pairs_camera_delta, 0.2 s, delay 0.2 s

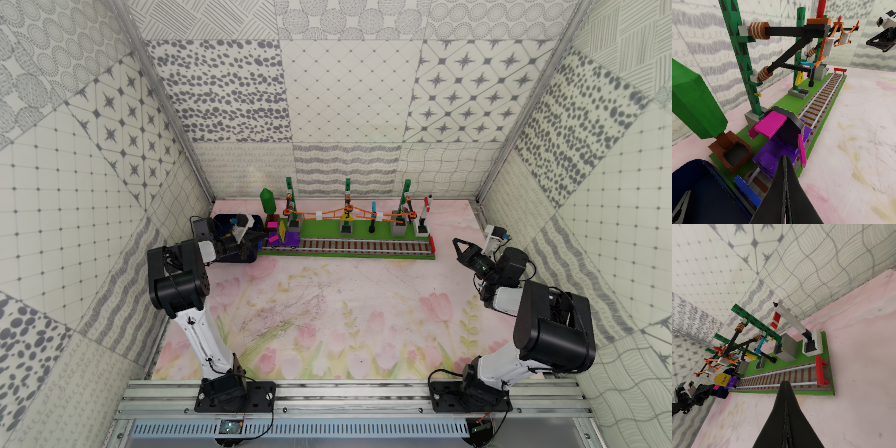R 381 57 892, -38 -58 72, 71 31 64, 0. L -250 41 967, 81 -24 53, 54 66 -52, 0. Camera 878, 0 -64 -76

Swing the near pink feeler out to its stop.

R: position x=+0 y=+0 z=+0 rotation rx=+0.0 ry=+0.0 rz=+0.1 | L: position x=+3 y=+8 z=+5 rotation rx=-1.4 ry=+0.1 rz=-0.8
